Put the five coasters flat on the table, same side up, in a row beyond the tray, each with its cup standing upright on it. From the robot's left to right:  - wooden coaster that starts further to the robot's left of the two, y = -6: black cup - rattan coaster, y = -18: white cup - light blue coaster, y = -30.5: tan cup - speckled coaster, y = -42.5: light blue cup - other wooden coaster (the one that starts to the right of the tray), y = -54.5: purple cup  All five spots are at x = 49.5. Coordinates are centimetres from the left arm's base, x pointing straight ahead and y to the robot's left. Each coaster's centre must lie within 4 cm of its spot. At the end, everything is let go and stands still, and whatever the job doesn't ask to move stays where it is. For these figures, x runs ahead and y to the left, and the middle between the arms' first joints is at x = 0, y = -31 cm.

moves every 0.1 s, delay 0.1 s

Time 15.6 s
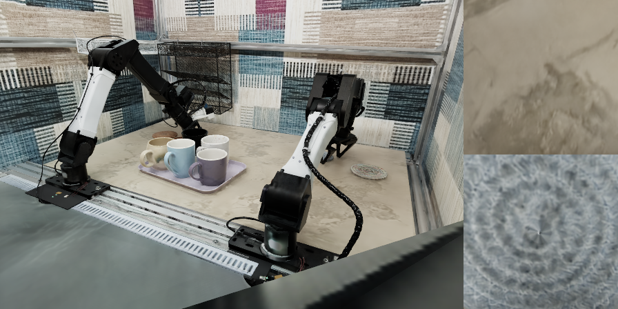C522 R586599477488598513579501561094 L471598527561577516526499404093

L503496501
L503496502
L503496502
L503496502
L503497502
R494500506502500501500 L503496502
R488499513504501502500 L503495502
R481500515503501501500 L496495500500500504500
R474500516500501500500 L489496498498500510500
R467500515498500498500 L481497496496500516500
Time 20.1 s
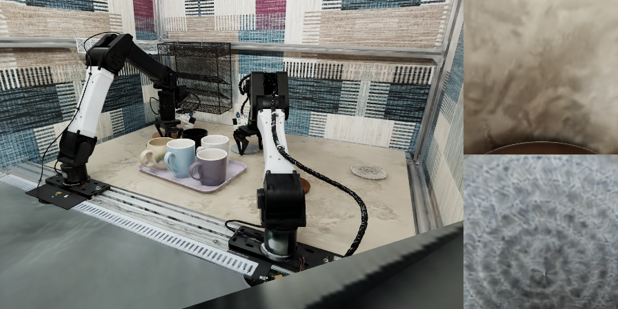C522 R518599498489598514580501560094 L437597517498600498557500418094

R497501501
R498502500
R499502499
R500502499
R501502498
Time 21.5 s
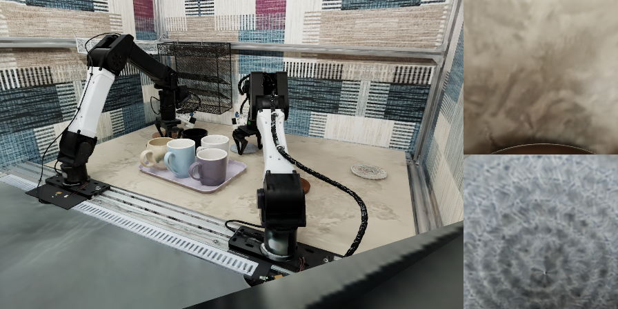C522 R517599499489598515580500560094 L440596522498600499558500418094

L510438511502503499500
L474455504498517500500
L449474516497531500500
L435486534499543496500
L431489549501550492500
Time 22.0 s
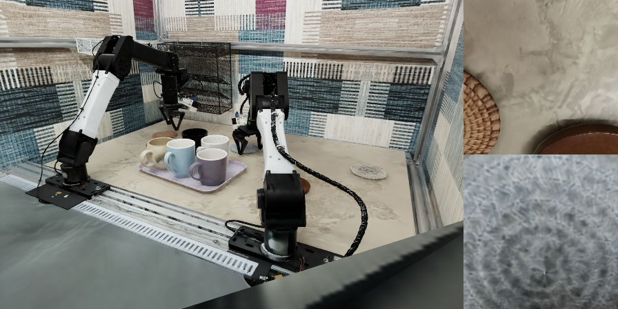C522 R517599499488598515580500560094 L432583534500600501542500409094

L447493547502551490500
L462497538500551490500
L484497517499539492500
L501494500498527494500
L511491486497517495500
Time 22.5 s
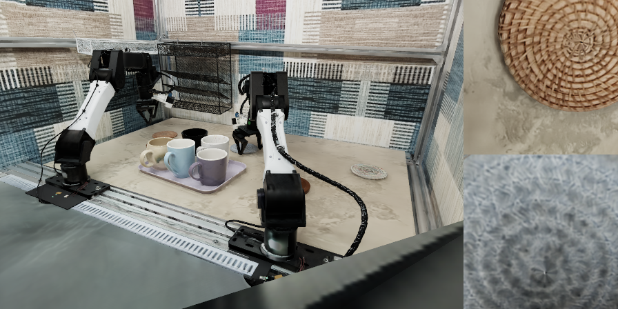C522 R517599499488598515580500560094 L411584552508600501499501400094

L514489490499510496500
L513489494500506496500
L513489495501505496500
L511489497501503496500
L507490499502502497500
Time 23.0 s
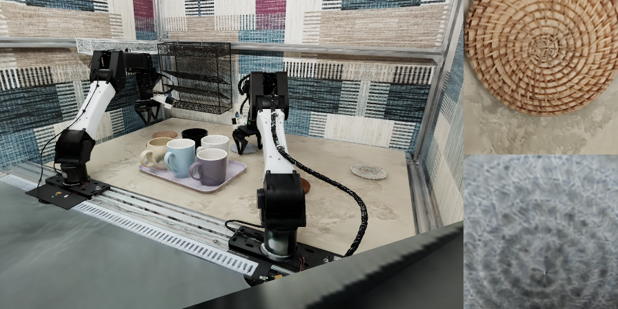C522 R517599499488598515580500560094 L413584550510599497490498400094

L502491500
L500491501
L499491501
L499492501
L499496501
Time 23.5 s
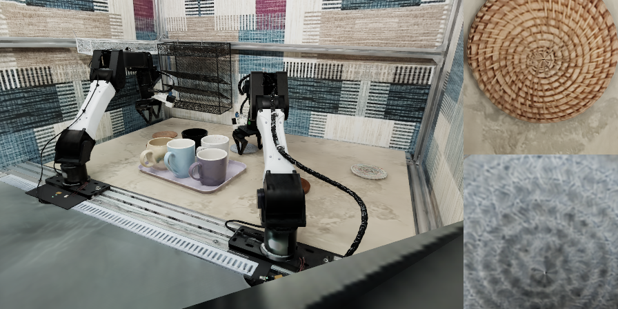C522 R517599499488598515580500560094 L414581550512599499489500401094

hold
L499504500
L498504500
L499504500
L499503500
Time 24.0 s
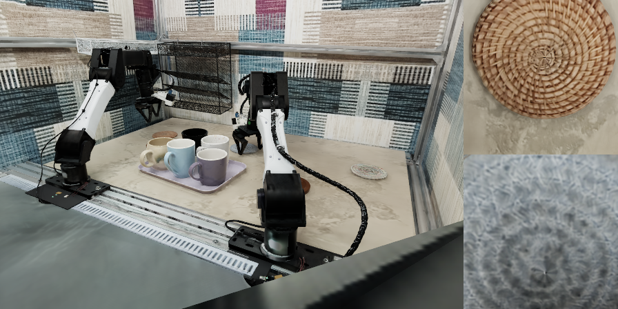C522 R517599499488598515580500560094 L414581549512599499489500401094

L500503500
L499502500
L499502500
L499502500
L500502500
L500502500
L500502500
L499502500
L499502500
L499502499
L500502499
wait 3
L498512500500499509500
L497525501501499517500
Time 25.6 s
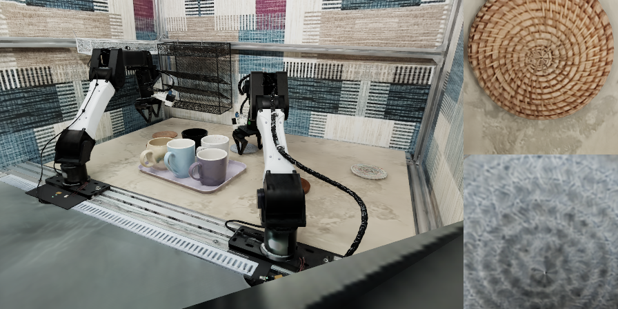C522 R517599499488598515580500560094 L414582549511599498490500401094

L496536501501499520500
L497541502502499520500
L495535505503499514500
L493529507503498509500
L494521508503498505500
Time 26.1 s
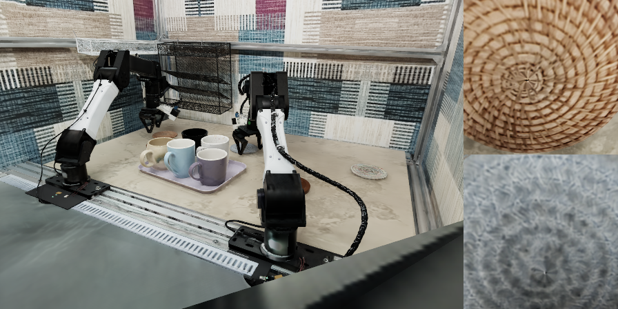C522 R517599499488598515580500560094 L414594548493600499488498401094

L496518507502498504500
L497514504501498503500
L497512502500498502500
L497511500
L497510500
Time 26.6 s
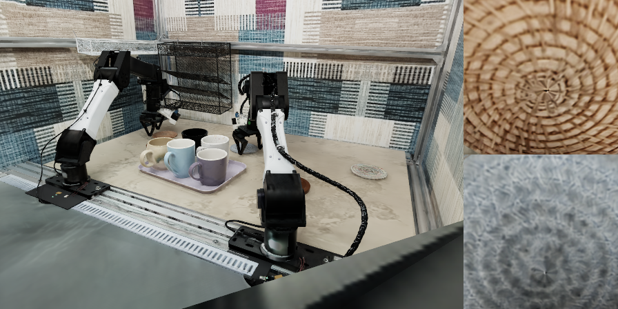C522 R517599499488598515580500560094 L414596550491600501489500401094

L497509499
L497509499
L498508499
L498507499
L499504499
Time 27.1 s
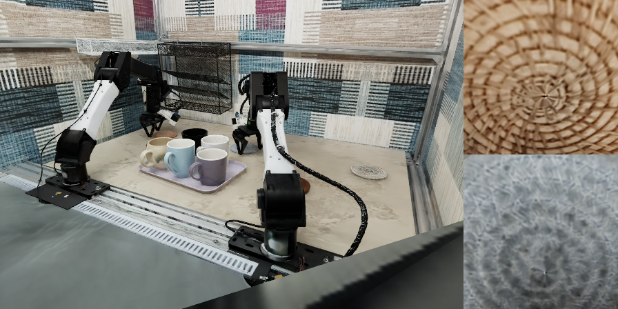C522 R517599499488598515580500560094 L413598549490600500490499401094

hold
hold
L500498501
L500498501
L500498501
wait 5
R508484490502500500500 L509498500500500496500
R516467482503500500500 L518499499500500493500
R518447483505500500500 L528499497499501489500
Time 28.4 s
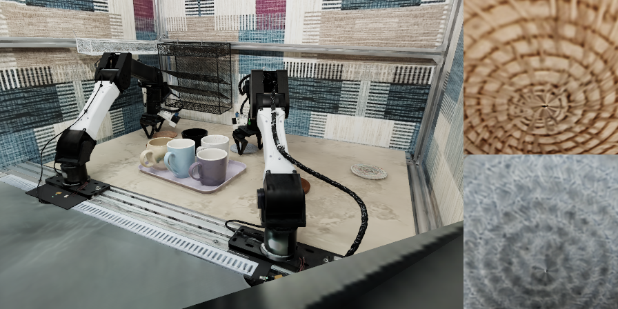C522 R517599495488598513580502560094 L413599549490600500491499400094

R516427494508500501500 L539499496499501486500
R536426492510502501500 L547498493499502485500
R553434481510503500500 L550498492499502486500
R570453466506504499500 L548498490499502489500
R579470463504505498500 L546498490500501491500
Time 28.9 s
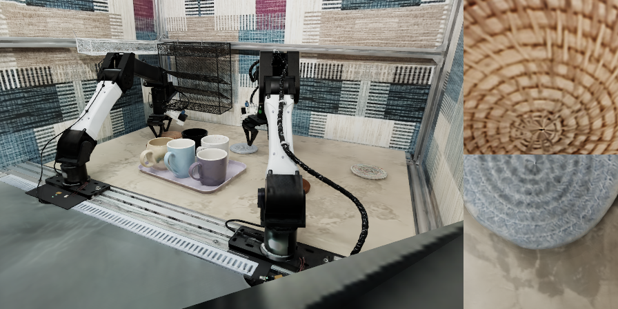C522 R531584486487598513582503557094 L426599547501600499489499401094

R578482467504504497500 L543498489500501494500
R574487469504502497500 L542498487500500495500
R572487470504501497500 L541498485500500496500
R572484470504500497500 L540498485500500496500
R574481469505500496500 L539499484499500496500
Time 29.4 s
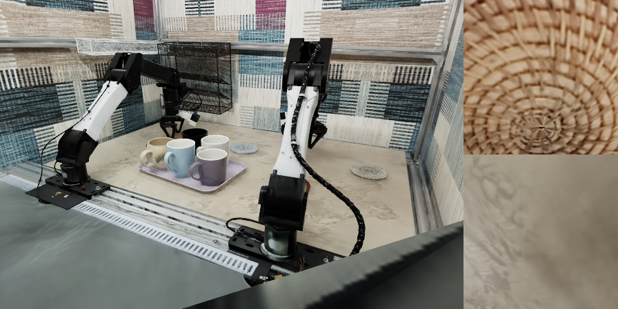C522 R563587469489599509588505548094 L441599541503600499487499401094

R573479466504500496500 L538498483499500496500
R572478463503500496500 L538498483499500496500
R572478462502501496500 L538498482499500495500
R573479464502501496500 L539498482499500495500
R574485463500501497500 L539498481499500495500
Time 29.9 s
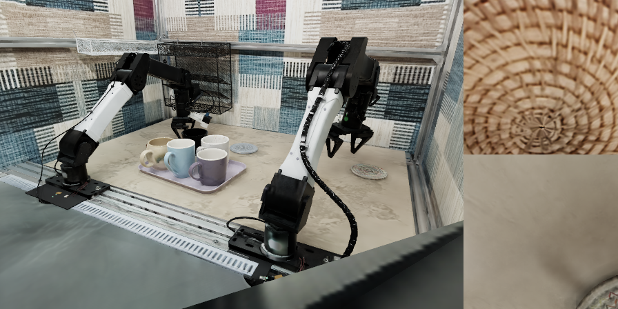C522 R593583454493599513591501542094 L453599535504600498486499401094

R566494463497500498500 L538498481499500494500
R558497463496499499500 L539498481499500494500
R533495474496498500500 L538499481499500493500
R514492485497497500500 L538499480499500493500
R501491491497497500500 L536499482499500493500
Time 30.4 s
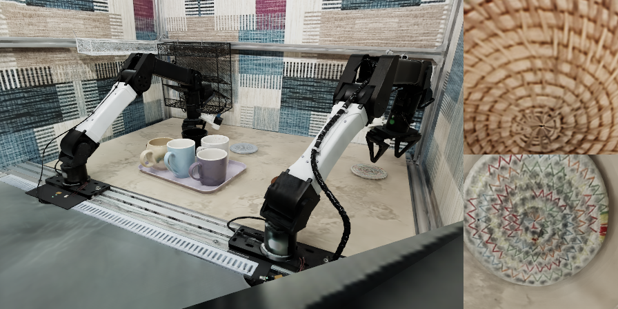C522 R615584443495599512593500537094 L466599527507600498485499401094

R498491497498497499500 L533499482499500494500
R500492498499498499500 L523499488499500495500
R501492499 L515499493499500495500
R501494500 L509499498499500496500
R500497499 L507499499499500496500
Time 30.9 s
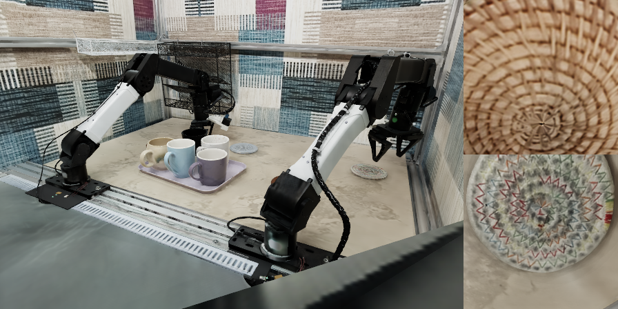C522 R615582442495599511592501539094 L472598523509600498484499401094

L506499499499500496500
L506499499499500496500
L505500499499500497500
L503500499
hold
